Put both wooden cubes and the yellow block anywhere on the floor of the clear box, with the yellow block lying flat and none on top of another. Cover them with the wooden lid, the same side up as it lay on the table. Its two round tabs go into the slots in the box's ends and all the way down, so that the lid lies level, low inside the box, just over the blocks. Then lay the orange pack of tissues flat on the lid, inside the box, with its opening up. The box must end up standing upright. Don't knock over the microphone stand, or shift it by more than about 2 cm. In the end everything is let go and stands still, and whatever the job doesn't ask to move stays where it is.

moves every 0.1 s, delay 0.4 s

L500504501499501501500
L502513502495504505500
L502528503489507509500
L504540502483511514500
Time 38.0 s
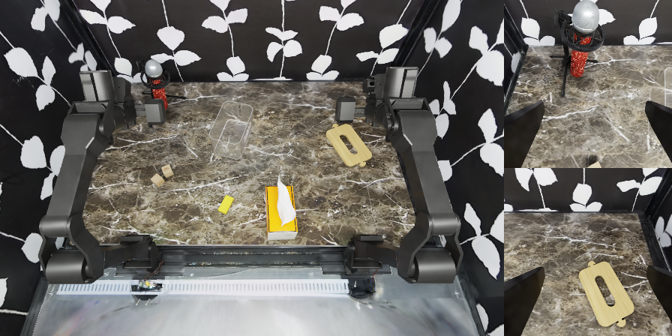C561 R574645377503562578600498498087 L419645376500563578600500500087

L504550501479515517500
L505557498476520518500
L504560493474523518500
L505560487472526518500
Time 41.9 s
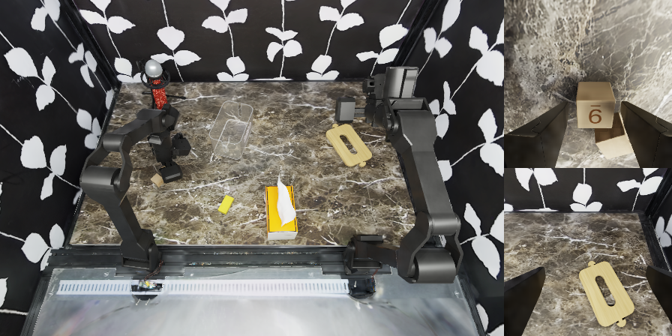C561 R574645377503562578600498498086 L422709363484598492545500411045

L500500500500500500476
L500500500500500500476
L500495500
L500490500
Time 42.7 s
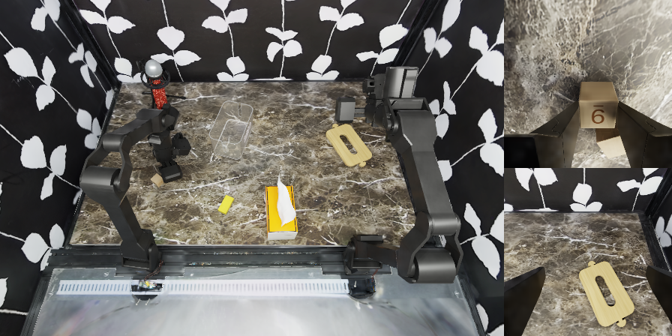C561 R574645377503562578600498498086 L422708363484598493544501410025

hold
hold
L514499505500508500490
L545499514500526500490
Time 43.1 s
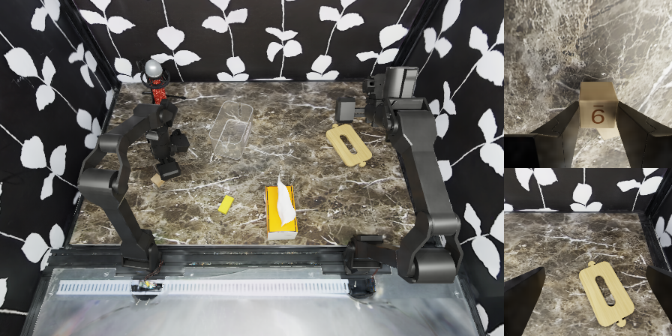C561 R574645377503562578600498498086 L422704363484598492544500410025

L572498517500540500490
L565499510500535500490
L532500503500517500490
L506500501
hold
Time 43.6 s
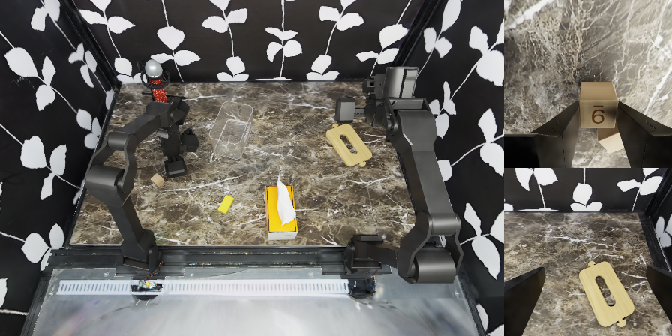C561 R574645377503562578600498498086 L437704368483599498516500401025

hold
hold
hold
hold
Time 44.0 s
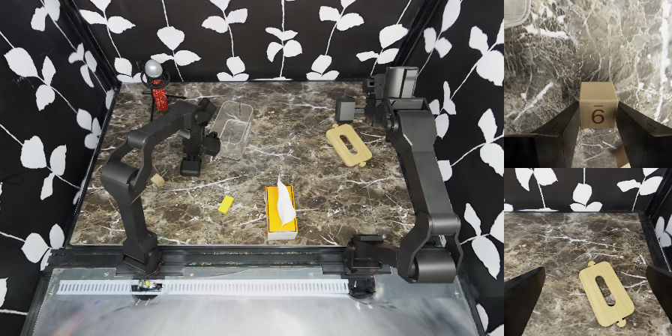C561 R574645377503562578600498498086 L446704369483599500501500400025

L499502500
L499504500
L500505500
L501505500
L501505500
L500505499
L500505500
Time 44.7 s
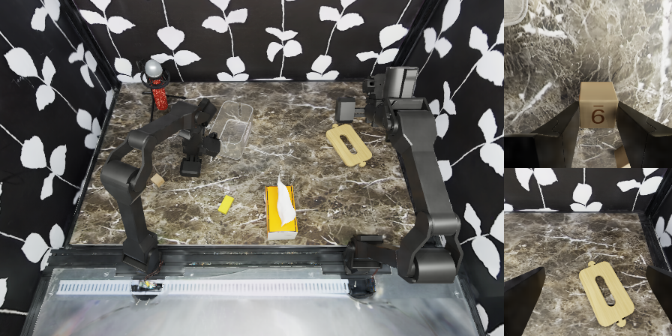C561 R574645377503562578600498498086 L446705368483599500501500400025

L500505499
L500504500
L500505500
L501505500
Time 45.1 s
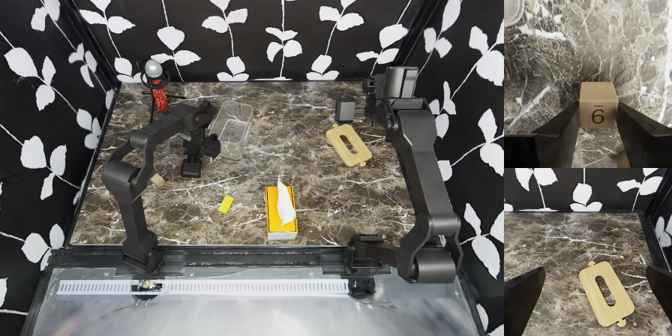C561 R574645377503562578600498498086 L446707368483598500501500400025

L500504500
L500502499
hold
hold
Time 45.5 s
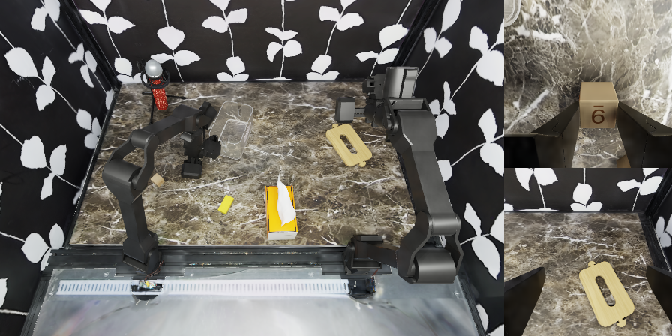C561 R574645377503562578600498498086 L446708369483599500501500400025

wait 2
L500500500500500500540
L500500500500500500540
L500500500500500500540
L500499500500500500537
L502493500500500500518
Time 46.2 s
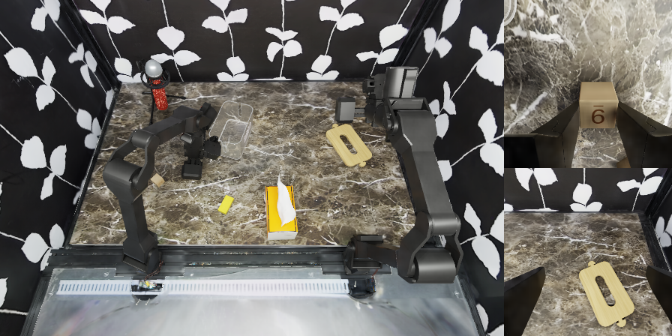C561 R574645377503562578600498498086 L445709368483598499501500400026

L502488500500500500509
L503483501
L503482500
L502488500
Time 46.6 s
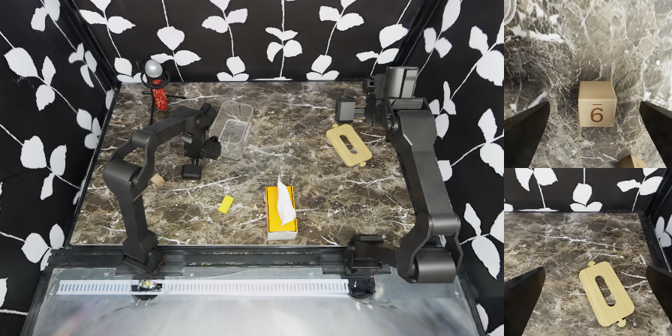C561 R574645377503562578600498498086 L446709369483598500501500400083

L501495500
hold
hold
L496498502502497499500
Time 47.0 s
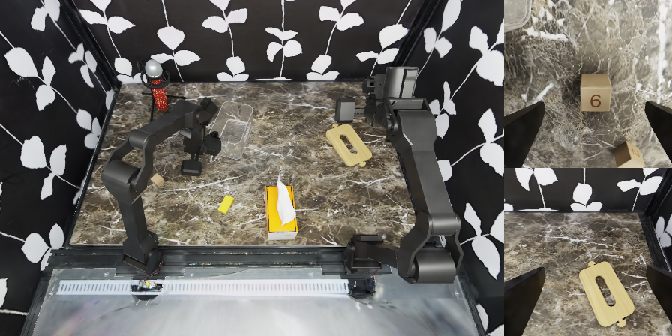C561 R574645377503562578600498498086 L447702368483598500500500400086

L485492506506489497500
L470483512511478493500
L456475515516468490500
L445469513521462488500
L437465509524458488500
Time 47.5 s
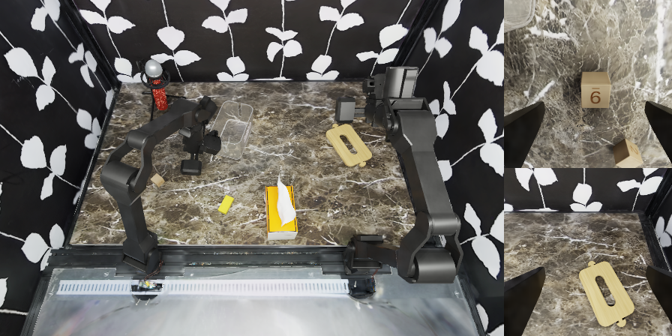C561 R574645377503562578600498498086 L444701369484599502506503400086

L434462503525458488500
L434462495525459488500
L440465489524463489500
L449469487521468492500
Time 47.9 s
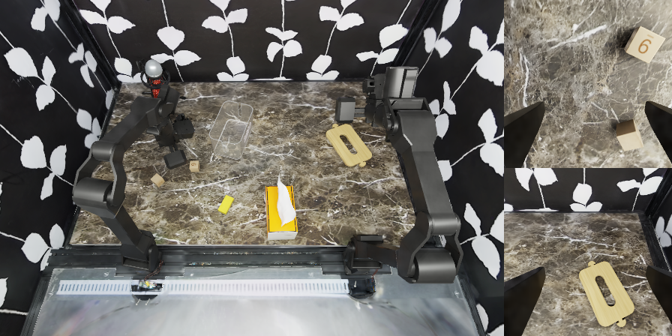C561 R574645377503562578600498498086 L423689374492597523555524420086

L462476487516476494500
L478485491510486497500
L492495496504495499500
hold
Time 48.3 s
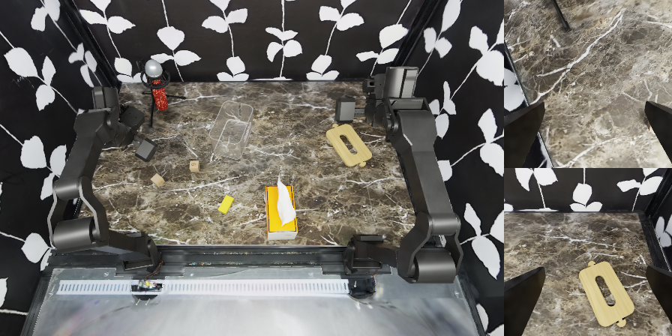C561 R574645377503562578600498498086 L401676370487588547587532463086

hold
hold
hold
R498501501499500501500
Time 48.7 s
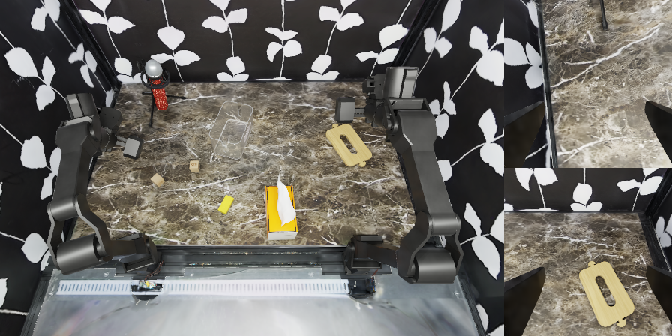C561 R574645377503562578600498498086 L393672367482582554593532483086

R490504503498499503500
R480508505495499507500
R469511507492498510500
R460515508489498512500
R451518507486498514500
R443522504483499514500
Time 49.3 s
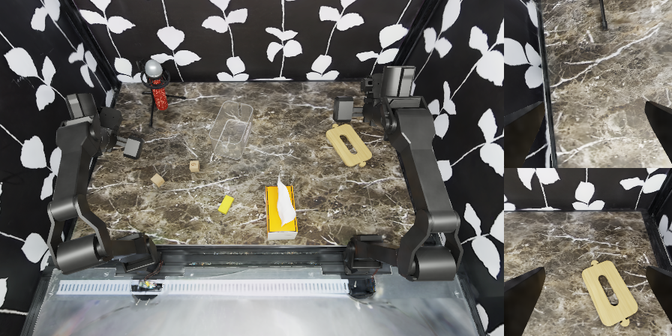C561 R570647378500565576600502499086 L393672367482582554593532483086

R436525499481499514500
R431529493479500513500
R428531487477502511500
R426533479475503507500
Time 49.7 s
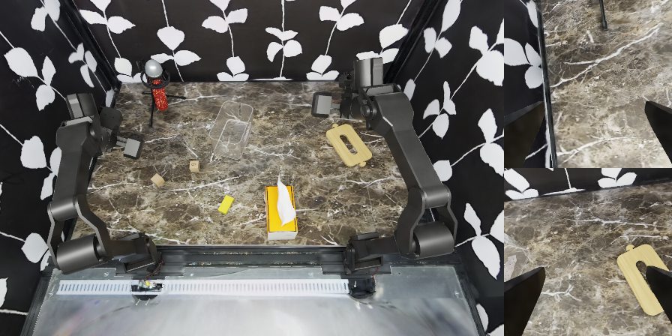C561 R551654381485577563598520499086 L393672367482582554593532483086

R427533472475503505500
R431534465475504502500
R435534459477505499500
R442533454478506496500
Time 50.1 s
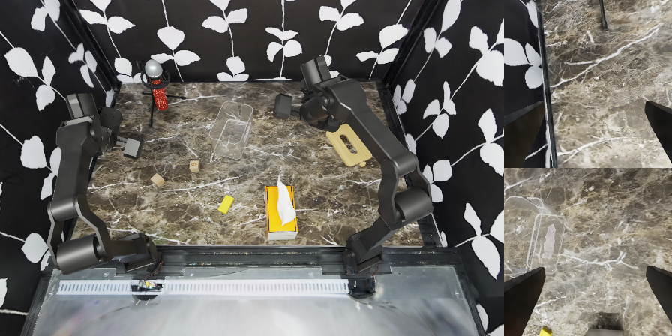C561 R522666376474589537594532488086 L393672367482582554593532483086

R448531452480506494500
R456529452483506492500
R464527455486506491500
R471522459489505492500
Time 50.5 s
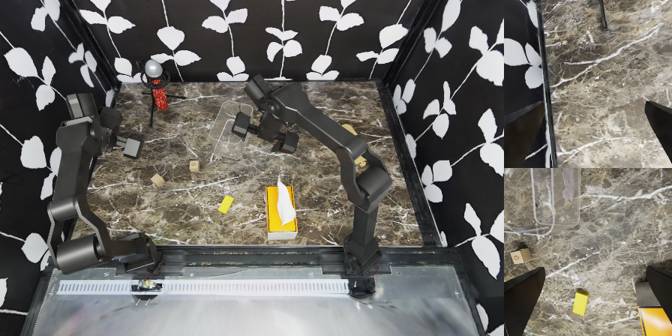C561 R496680360477597508593524472086 L393672367482582554593532483086

R479518466491504493500
R486513475494503494500
R492508485496502496500
R496502494
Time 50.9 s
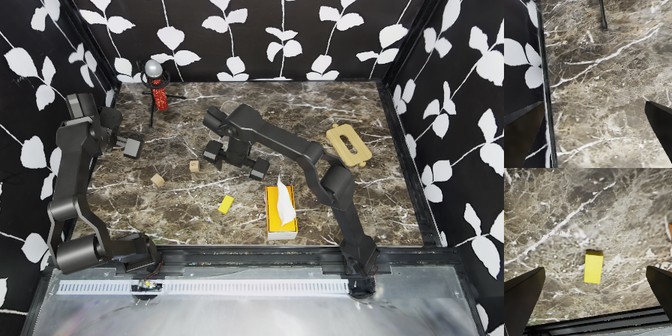C561 R482690343487599491592509462086 L393672367482582554593532483086

hold
hold
hold
hold
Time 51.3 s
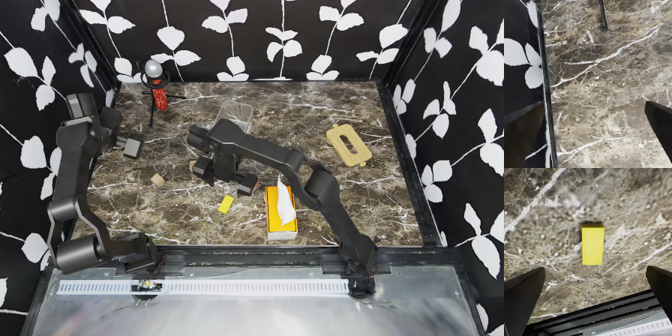C561 R477694334494598484591499458086 L393672367482582554593532483086

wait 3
R499509499
R497527496
R496541493500501500500
R498536494
R500517497
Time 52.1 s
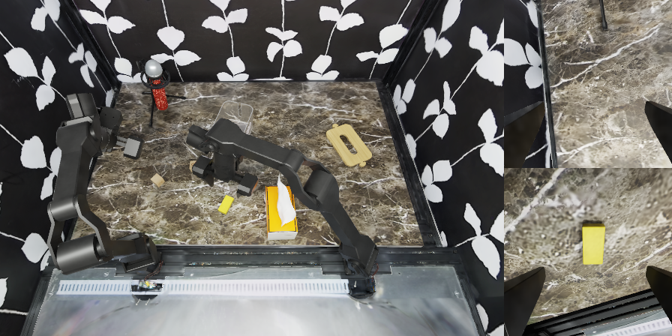C561 R477695334494598484591499458086 L393671367482582554593532483086

R499503500
hold
hold
hold
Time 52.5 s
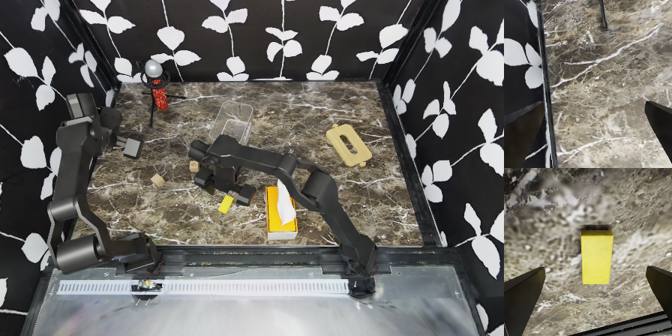C561 R476708332494598484591499458086 L393671367482582554593532483086

hold
R500502500500500501460
R500505499500500501460
R500506499500500500473
R500505500500500499495
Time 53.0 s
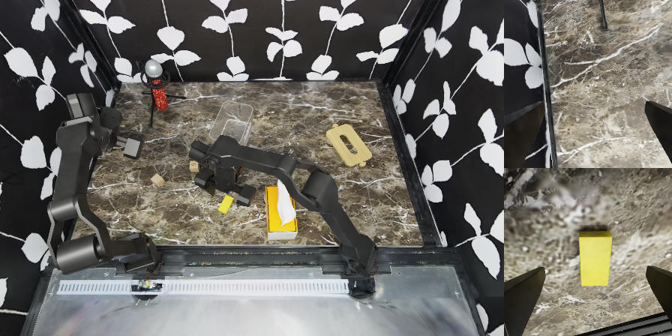C561 R476708332494598484591499458086 L393671367482582554593532483086

R500504500500500499511
R500505499
R500505499
R500505499
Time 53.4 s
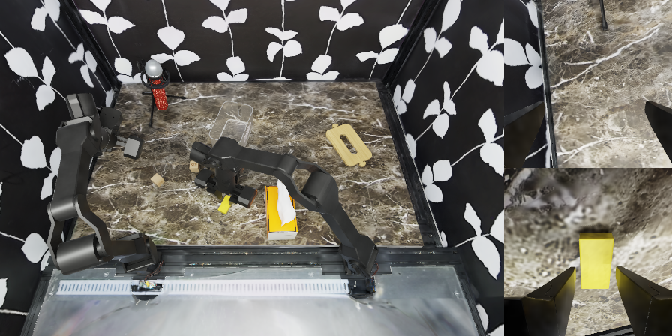C561 R476709332493598484591499458049 L393671367482582554593532483086

R500505499
R500505499
R500505500
R500505500
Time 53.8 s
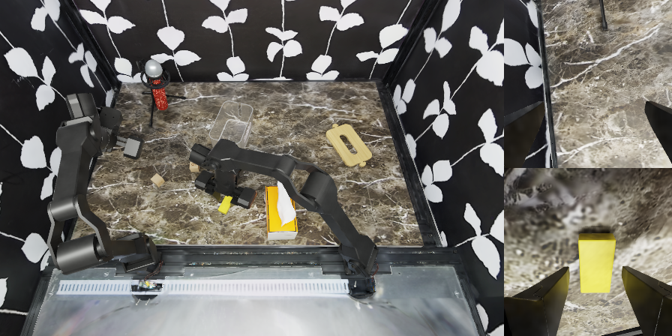C561 R475711331493598484591499458045 L393671367482582554593532483086

R500505500
R500503500
hold
hold
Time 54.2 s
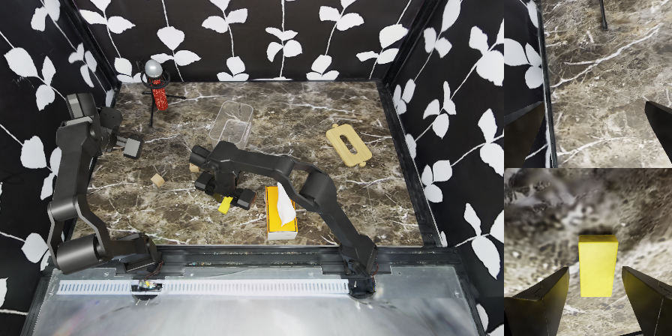C561 R475713331493598484591499458045 L393671367482582554593532483086

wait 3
R501500500500501500460
R500501499500500500460
R500500500500500500470
R500500500500500500477
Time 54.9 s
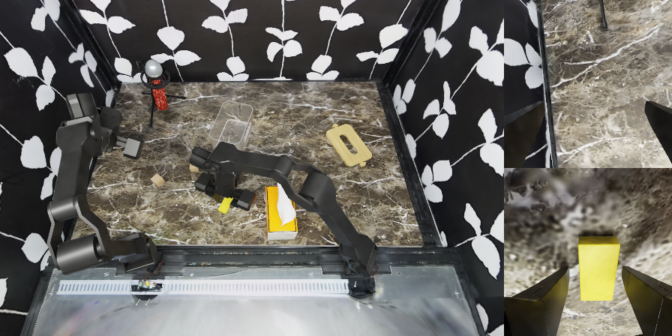C561 R475714331494598484591499458045 L393671367482582554593532483086

R500500500500500500477
R500500500500500500477
R500494500
R501490500
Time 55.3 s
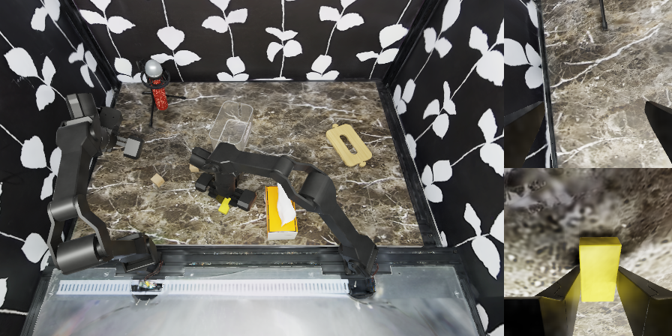C561 R475714331494598484591499458025 L393671367482582554593532483086

R500486500
R500485500
R500490500
R500496500
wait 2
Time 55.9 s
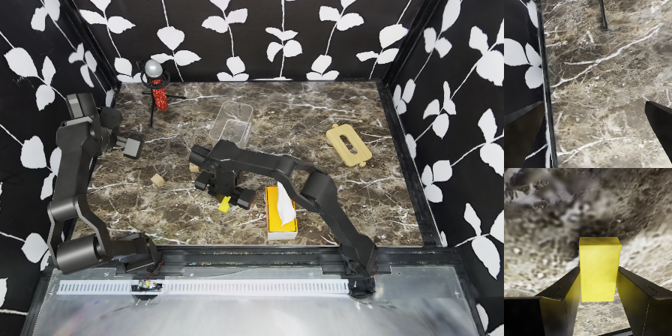C561 R476710331494598484591498458025 L393671367482582554593532483086

R500499511500507501490
R502498534500520501490
R505498552499531500490
R506498546500527500490
R503499522500513500490
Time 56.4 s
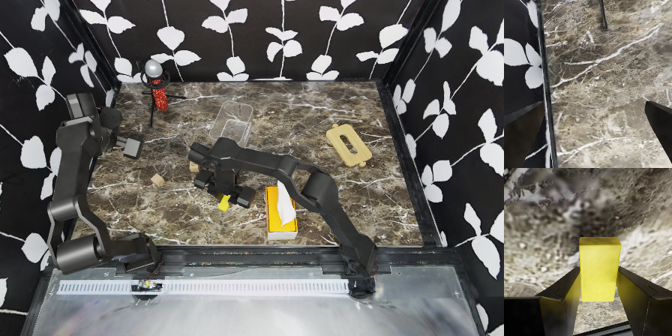C561 R475708332493598484590499456025 L393671367482582554593532483086

R500500503
hold
hold
hold
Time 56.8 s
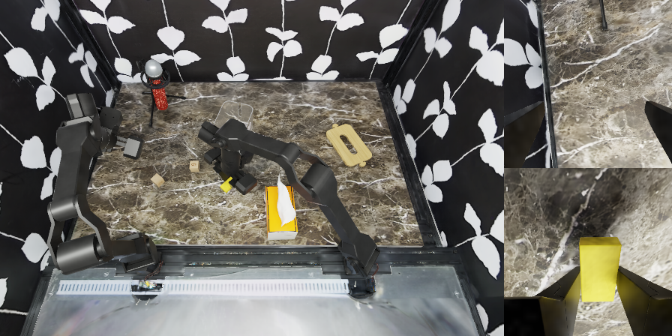C561 R477708348489599487570499428025 L393671367482582554593532483086

hold
hold
R500501500
R500504500
